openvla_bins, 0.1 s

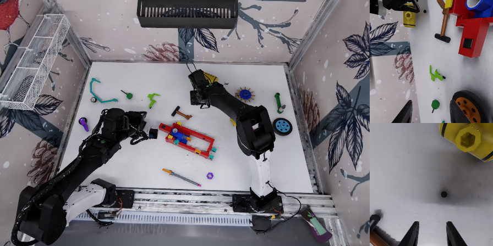R 71 -118 1004, -5 -4 100, 100 -7 4, 34. L -172 -21 870, 43 -40 81, -14 86 50, 44. Camera 908, -1 -45 -89

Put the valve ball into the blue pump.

129 127 130 127 129 130 93 128 128 128 128 128 128 120
